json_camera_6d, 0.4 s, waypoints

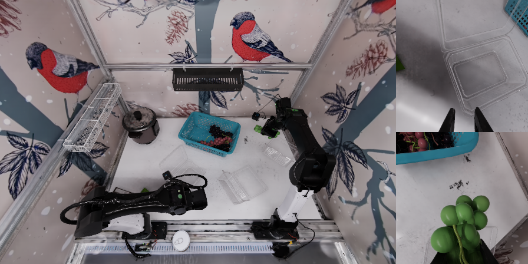R 368 -5 891, -12 26 96, 56 -78 28, 28. L -93 269 757, -15 2 99, 86 -49 14, 19. Camera 880, 0 -64 -77
{"right": {"position": [0.368, -0.005, 0.891], "rotation": [-0.818, -0.573, 0.049, 0.561, -0.778, 0.281], "gripper": 0.028}, "left": {"position": [-0.093, 0.269, 0.757], "rotation": [-0.488, -0.871, -0.063, 0.859, -0.492, 0.142], "gripper": 0.019}}

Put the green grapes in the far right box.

{"right": {"position": [0.415, 0.024, 0.884], "rotation": [-0.745, -0.666, 0.037, 0.620, -0.670, 0.408], "gripper": 0.022}, "left": {"position": [-0.093, 0.269, 0.757], "rotation": [-0.487, -0.871, -0.064, 0.859, -0.491, 0.143], "gripper": 0.020}}
